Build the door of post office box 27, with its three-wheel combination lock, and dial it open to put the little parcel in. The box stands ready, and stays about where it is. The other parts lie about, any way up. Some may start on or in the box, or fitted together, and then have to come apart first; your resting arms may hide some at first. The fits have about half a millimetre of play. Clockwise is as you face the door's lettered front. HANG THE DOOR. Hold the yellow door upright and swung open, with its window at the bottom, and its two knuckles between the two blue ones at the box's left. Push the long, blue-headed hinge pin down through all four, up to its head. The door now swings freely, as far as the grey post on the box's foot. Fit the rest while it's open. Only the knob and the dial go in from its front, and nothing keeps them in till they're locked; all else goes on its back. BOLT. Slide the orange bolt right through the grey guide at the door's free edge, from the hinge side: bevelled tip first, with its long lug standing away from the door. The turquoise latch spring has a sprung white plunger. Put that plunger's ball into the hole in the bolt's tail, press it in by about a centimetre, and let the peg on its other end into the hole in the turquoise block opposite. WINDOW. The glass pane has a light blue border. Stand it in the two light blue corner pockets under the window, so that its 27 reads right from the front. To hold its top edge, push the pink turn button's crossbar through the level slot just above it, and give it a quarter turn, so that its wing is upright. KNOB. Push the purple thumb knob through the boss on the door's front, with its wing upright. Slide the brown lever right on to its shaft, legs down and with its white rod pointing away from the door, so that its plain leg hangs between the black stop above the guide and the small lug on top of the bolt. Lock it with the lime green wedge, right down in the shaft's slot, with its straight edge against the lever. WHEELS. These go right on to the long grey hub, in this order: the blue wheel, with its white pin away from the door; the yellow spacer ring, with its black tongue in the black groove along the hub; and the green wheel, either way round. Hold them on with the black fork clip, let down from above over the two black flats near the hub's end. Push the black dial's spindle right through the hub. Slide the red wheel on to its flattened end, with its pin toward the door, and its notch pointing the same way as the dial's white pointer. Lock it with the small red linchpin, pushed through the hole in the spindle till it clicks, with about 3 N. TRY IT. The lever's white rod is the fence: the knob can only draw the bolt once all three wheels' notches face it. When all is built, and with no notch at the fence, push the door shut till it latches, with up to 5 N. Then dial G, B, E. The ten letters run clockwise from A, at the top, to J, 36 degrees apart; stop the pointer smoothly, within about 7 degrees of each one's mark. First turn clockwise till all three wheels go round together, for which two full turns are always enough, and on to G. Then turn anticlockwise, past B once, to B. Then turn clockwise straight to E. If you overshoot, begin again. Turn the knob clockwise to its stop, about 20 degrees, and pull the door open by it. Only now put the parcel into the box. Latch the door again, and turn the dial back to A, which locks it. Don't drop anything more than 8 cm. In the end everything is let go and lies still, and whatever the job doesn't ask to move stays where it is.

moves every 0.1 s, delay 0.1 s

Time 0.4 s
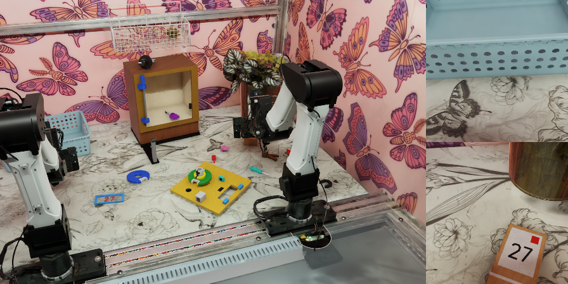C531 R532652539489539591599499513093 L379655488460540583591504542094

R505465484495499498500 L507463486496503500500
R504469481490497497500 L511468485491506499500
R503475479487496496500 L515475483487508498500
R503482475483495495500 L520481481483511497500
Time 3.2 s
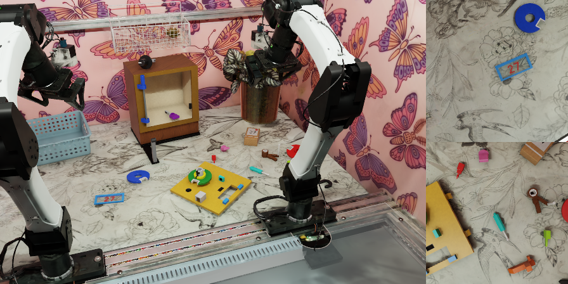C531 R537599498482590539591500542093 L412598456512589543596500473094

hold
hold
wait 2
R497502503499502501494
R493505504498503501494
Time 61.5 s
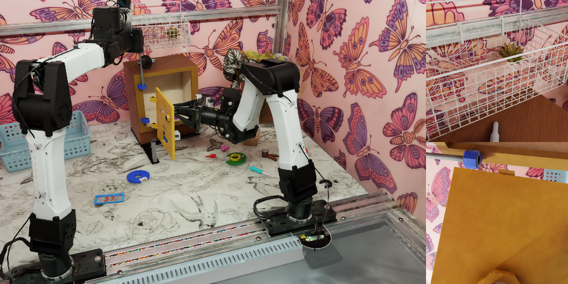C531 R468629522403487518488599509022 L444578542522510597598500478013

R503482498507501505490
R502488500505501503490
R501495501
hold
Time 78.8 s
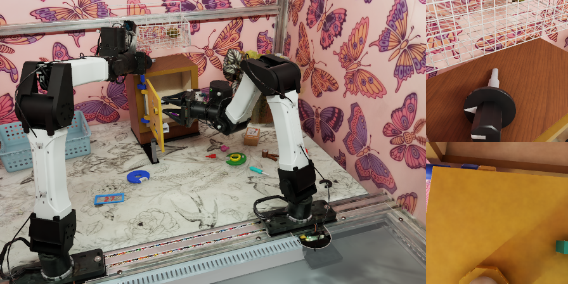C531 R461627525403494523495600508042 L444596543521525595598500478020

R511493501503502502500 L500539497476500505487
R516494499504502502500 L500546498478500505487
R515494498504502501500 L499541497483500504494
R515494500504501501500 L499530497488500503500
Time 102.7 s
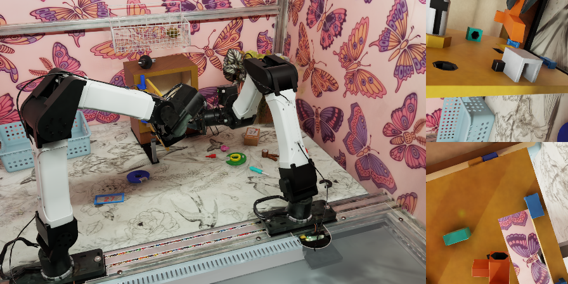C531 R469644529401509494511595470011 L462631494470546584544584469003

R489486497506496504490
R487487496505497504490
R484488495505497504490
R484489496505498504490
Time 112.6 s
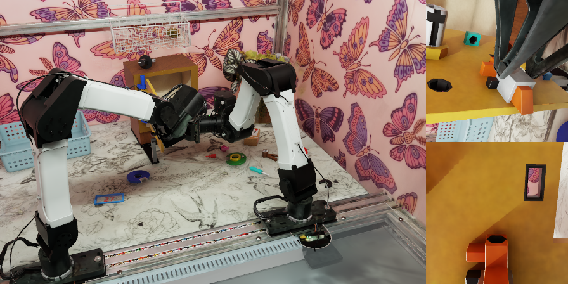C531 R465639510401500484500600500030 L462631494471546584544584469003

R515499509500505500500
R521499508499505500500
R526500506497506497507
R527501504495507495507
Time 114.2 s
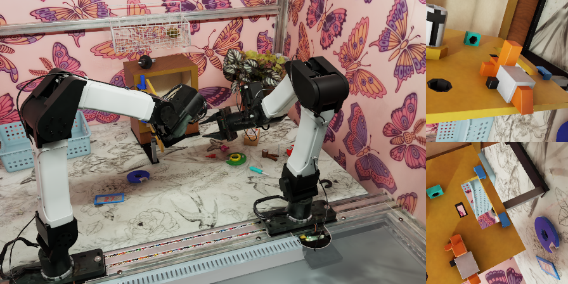C531 R493644512413541527527586457037 L462631494471546584544584469003

R530527496477520482500
R529523497478520483500
R529518498479520483500
R529516498480520483500
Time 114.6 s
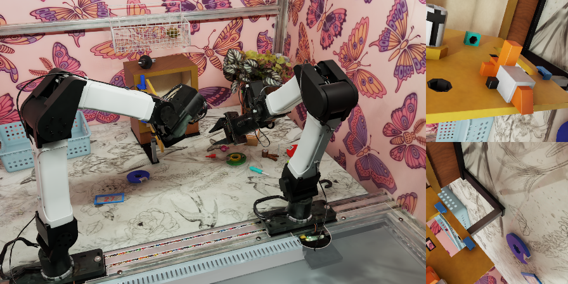C531 R500650510424557531530573439037 L462631494471546584544584469003

R530516498480520483500
R531517496479520483500
R532516495479520483500
R532515494480520483500
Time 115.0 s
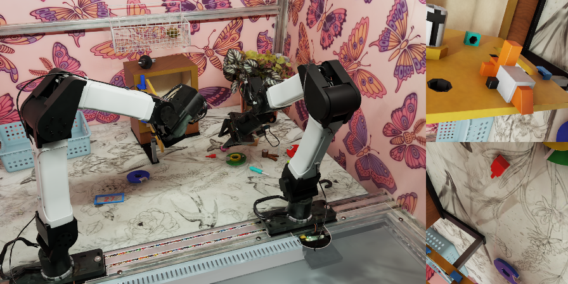C531 R508653510439573532528557423037 L462631494471546584544584469003

R532516493480521482500
R532518492479521482500
R533519492478521482500
R533519491478521482500
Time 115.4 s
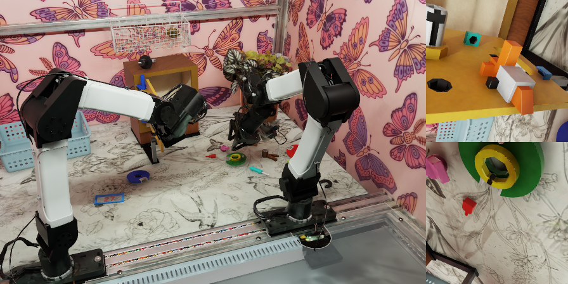C531 R517656509458587528519539410037 L462631494471546584544584469003

R534517491479521481500
R534516490479520481500
R526513491484515486500
R525512490485515486500
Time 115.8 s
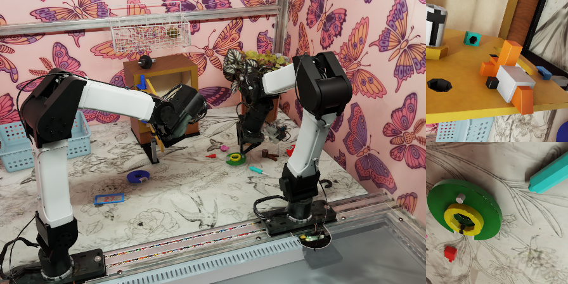C531 R524659508474594521509524403037 L462631494471546584544584469003

R523511489485514487500
R522510491485514487500
R518508493488511490500
R517507491489509490500
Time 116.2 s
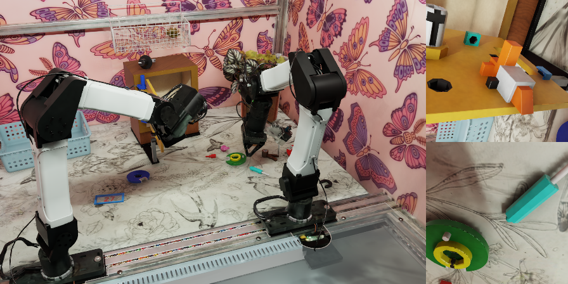C531 R528661507484598514500514401037 L462631494471546584544584469003

R516507491490509491500
R516507492489509491500
R516507492489509491500
R515506492490508491500
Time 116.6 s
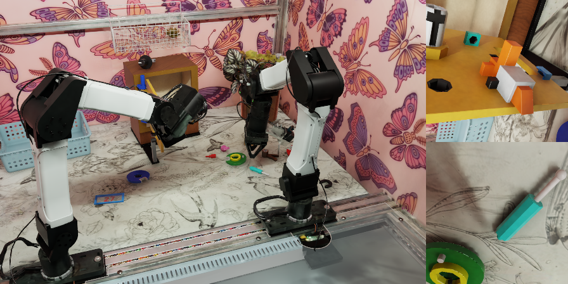C531 R532662507490599509495508401037 L462631494471546584544584469003

R514506492490508491500
R512505492491506492500
R510504493492505494500
R508503492494504495500
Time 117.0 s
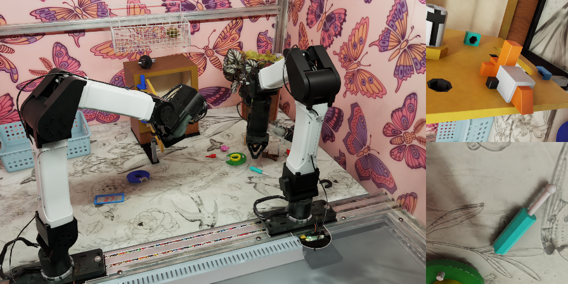C531 R534663507494600505490505401037 L462631494471546584544584469003

R507503493494503495500
R506503493494503495500
R506503493494502495500
R505503493495502496500
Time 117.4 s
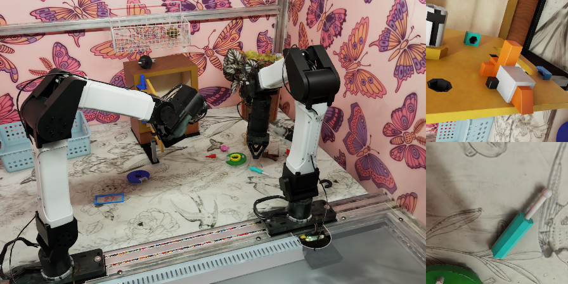C531 R534663506496600504489503401037 L462631494471546584544584469003

R503502495497501498500
R502501497
hold
hold
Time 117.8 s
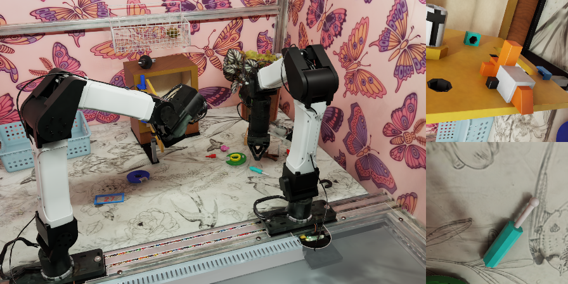C531 R536664505499600500487500401037 L462631494471546584544584469003

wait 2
R499504500
R498507500
R498515500
R498522500500499500500
R499520500
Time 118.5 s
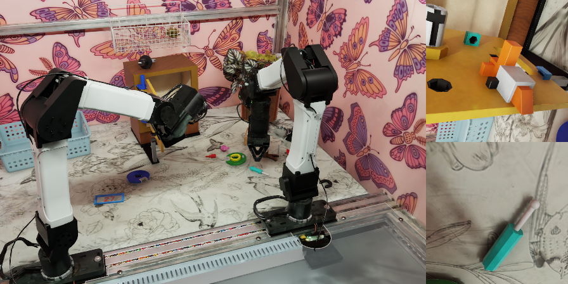C531 R536666505499600499487499401037 L462631494471546584544584469003

R498519501
R498516503
R499517501
R499516501
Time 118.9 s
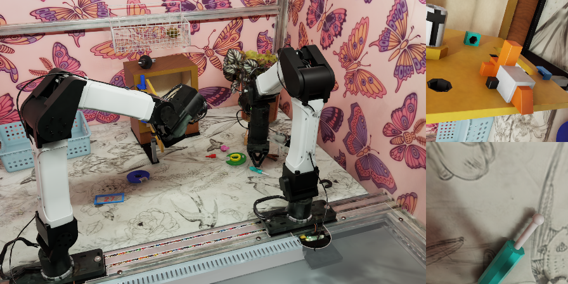C531 R536671504499600498487498401037 L462631494471546584544584469003

R499514501
R499513502
R499514501
R499512500
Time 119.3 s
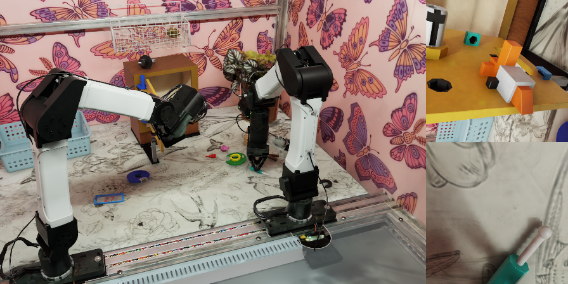C531 R535674505499600499487499401037 L462631494471546584544584469003

R499510500
R499509500
R500507500
R500506499
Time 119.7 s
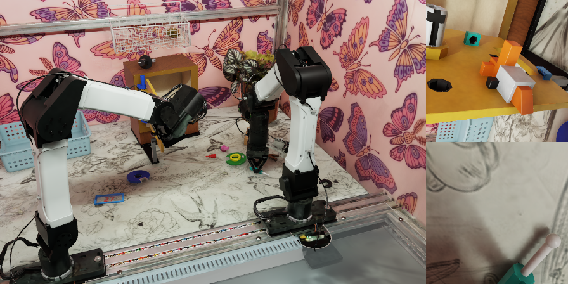C531 R535676505499600499487499401037 L462631494471546584544584469003

R500505498
R500505498
R500505498501499500462
R500503498501499500462
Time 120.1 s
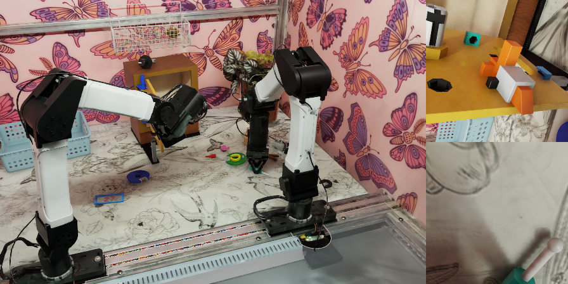C531 R535677505499600499487499401027 L462631494471546584544584469003

R500501500501499500483
R499501500501499500488
R499501500501500500488
R499501500501500500488
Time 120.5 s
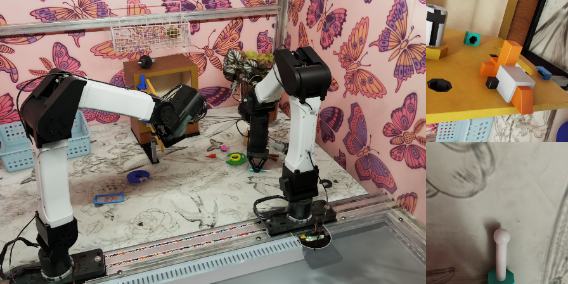C531 R536677504499600500487499401012 L462631494471546584544584469003

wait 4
R499497500
R499493500
R498486501501497502490
R496480502502495503490
R492475505504490504490
R487473508506486506490
R483478510507481508490
R480483510508477509490
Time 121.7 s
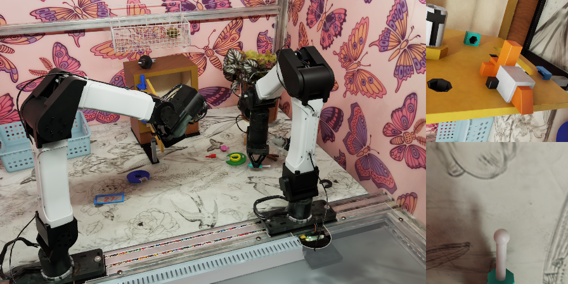C531 R534673506497600503495503400012 L462631494471546584544584469003

R478486512509475510490
R476486515512473511490
R475485516513473511490
R475485515514472510490
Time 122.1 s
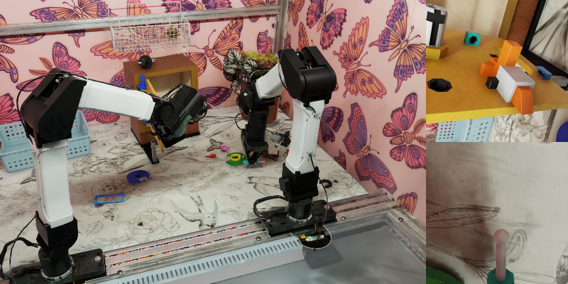C531 R530671508490599508517510402012 L462631494471546584544584469003

R475486514514472510490
R476486513515472509490
R476484514516473509490
R475483514517472509490
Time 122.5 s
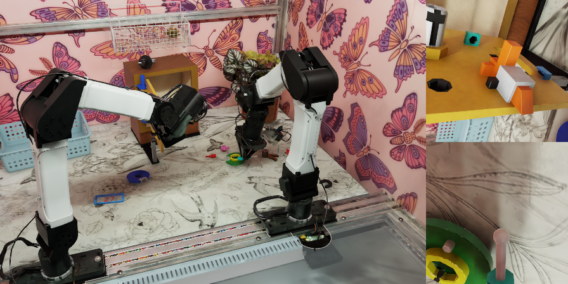C531 R525669511481597515539521410012 L462631494471546584544584469003

R475481514517472509490
R475481514518472508490
R475480513519473508490
R475479513519473508490
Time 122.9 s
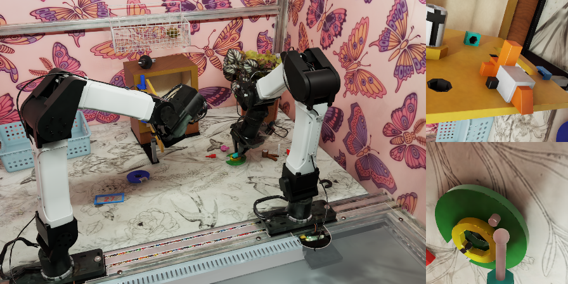C531 R520667514472594521558534426012 L462631494471546584544584469003

R474477513520473508490
R474476514521473507490
R473476514521473507490
R473476515522473507490
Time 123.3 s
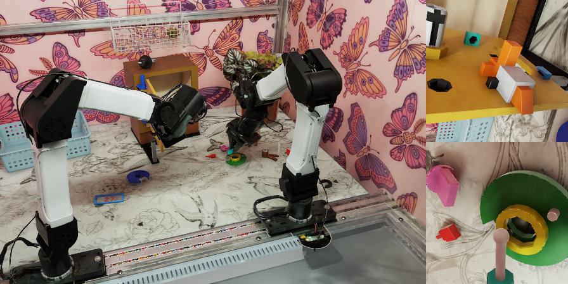C531 R515664516464589526572545446012 L462631494471546584544584469003

R472477517522473507490
R471478518522473507490
R470478519522473507490
R469480520522473507490
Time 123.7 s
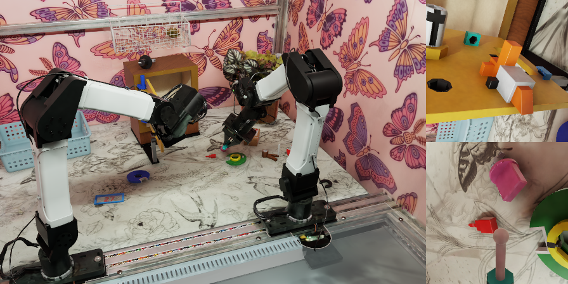C531 R510661519455584530580553472012 L462631494471546584544584469003

R468479521523473506490
R467476523524473507490
R467473524526474507490
R467471525527474508490
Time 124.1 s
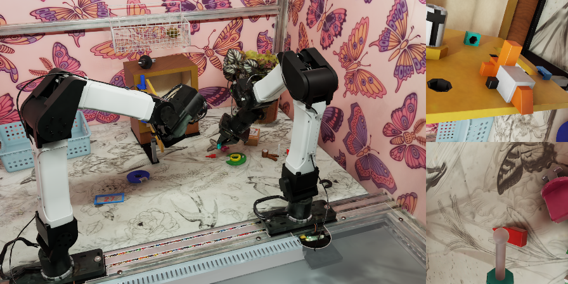C531 R504661522446578531583556501012 L462631494471546584544584469003

R467470523527474507490
R467469522528474507490
R468469521528475507490
R468469520528475507490
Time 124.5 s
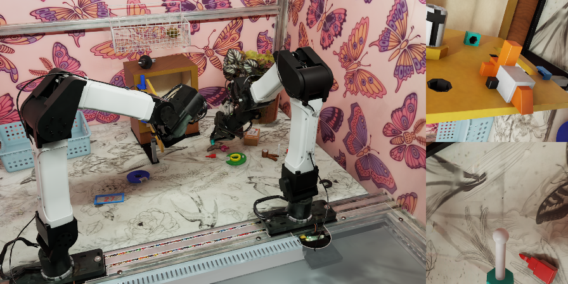C531 R498658526438572532579555529012 L462631494471546584544584469003

R469469519528475507490
R469468519529476507490
R475470515524481507490
R476471514523482507490
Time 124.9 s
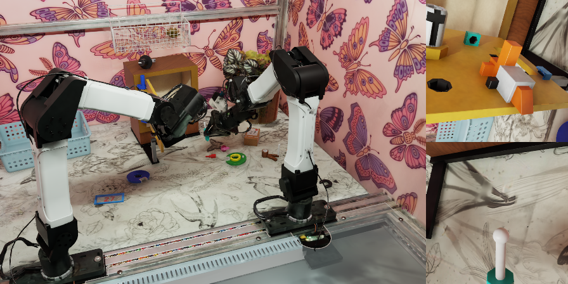C531 R494657529432566533572549550012 L462631494471546584544584469003

R477472513521484507490
R477473513521484507490
R480474511517487507490
R481473510517487507490
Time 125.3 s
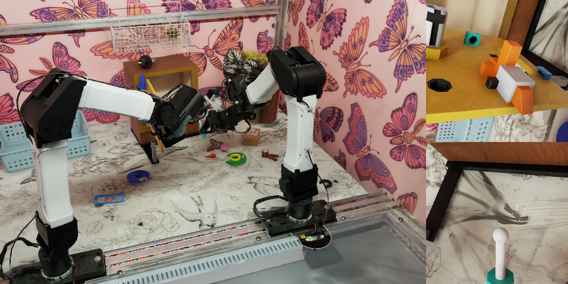C531 R490655531428561533564541565012 L462631494471546584544584469003

R480473510518487507490
R480473510519486507490
R480474509518486507490
R483475508515489506490
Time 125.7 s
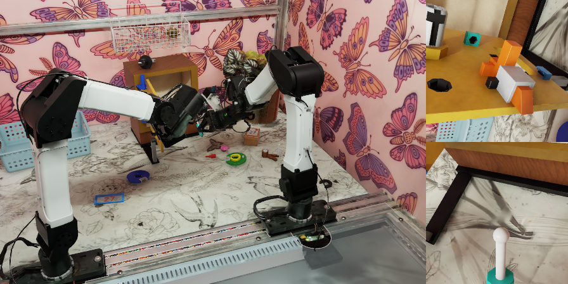C531 R488654532425557532558534574012 L462631494471546584544584469003

R485475508512492506490
R487477507510494506490
R488478506508494506490
R488479506507495506490
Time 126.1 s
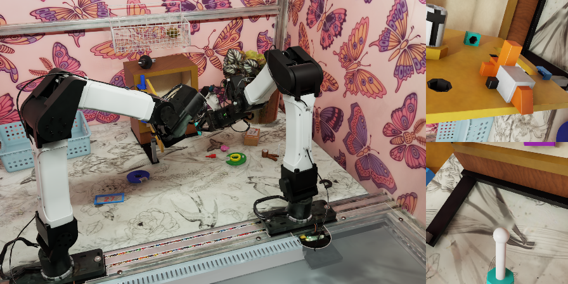C531 R487653532424556532556531577012 L462631494471546584544584469003

R489479506507495506490
R490482505506496506490
R494489502504497504490
R497495500502498502490
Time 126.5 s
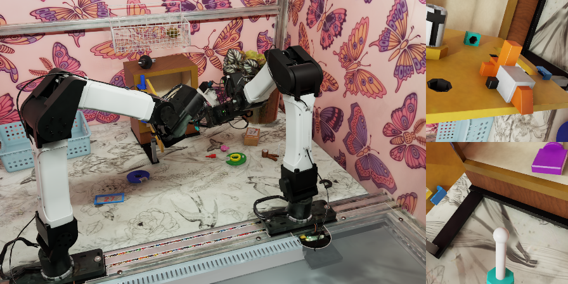C531 R485649534420551532552529581012 L462631494471546584544584469003

R499498500
hold
hold
hold
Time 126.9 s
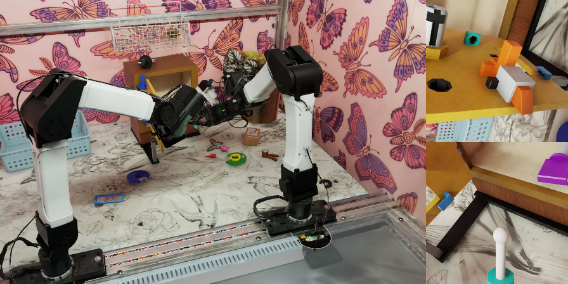C531 R484648534419549532550529582012 L462631494471546584544584469003

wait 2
R496499502506496500490
R492497503512492500490
R488494504518488500490
R486491504522485501490
R485489504525484501490
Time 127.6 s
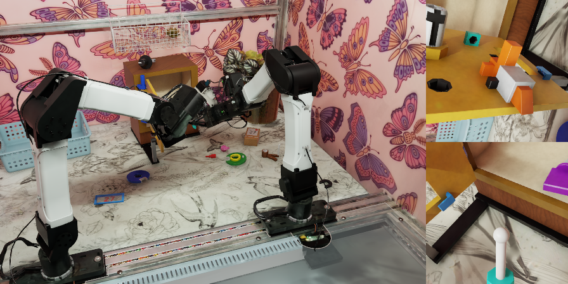C531 R482648535417547531544520588012 L462631494471546584544584469003

R485488504526484502490
R486489502526485502490
R486488502526485502490
R486488501527485502490
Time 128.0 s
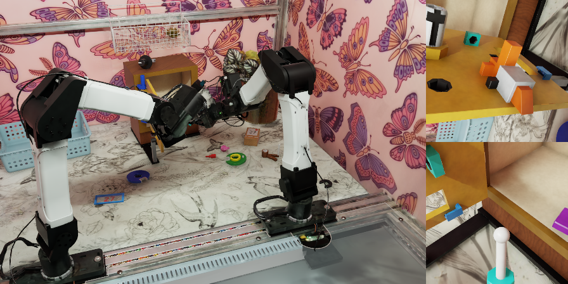C531 R478646536412539527528497596012 L462631494471546584544584469003

R486488501527485502490
R487489500527486502490
R488490499527486502490
R489491498527487502490
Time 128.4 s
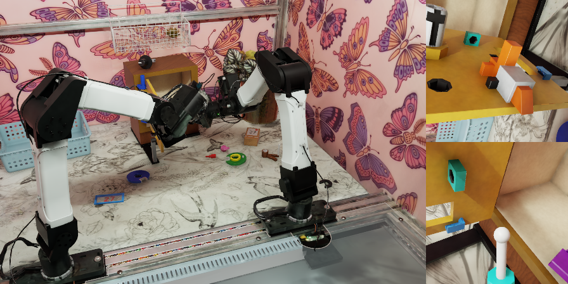C531 R475644537408532524517476596012 L462631494471546584544584469003

R489492498527487502490
R489492498527487503490
R490492497527487503490
R491493497527488503490
